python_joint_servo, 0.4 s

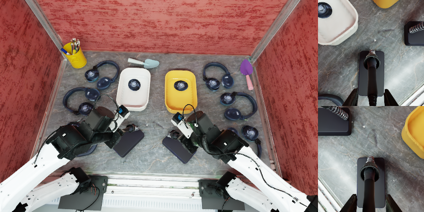R joints 43 61 54 -53 -4 -5, 185 -117 172, 32 39 -86, 76 -65 -1, 34. L joints -41 58 58 -57 -1 -1, 195 138 195, 41 -33 -85, -64 -77 -1, 33. Camera -26 -18 901, 43 0 -90, 3 -100 1
right.servo_j([0.746, 1.061, 0.948, -0.930, -0.077, -0.094])
right.gripper.move(0.034)
left.servo_j([-0.714, 1.021, 1.005, -0.991, -0.022, -0.022])
left.gripper.move(0.033)

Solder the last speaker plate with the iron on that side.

right.servo_j([0.746, 1.079, 0.918, -0.900, -0.088, -0.097])
left.servo_j([-0.729, 0.932, 1.186, -1.219, -0.031, -0.030])
left.gripper.move(0.034)
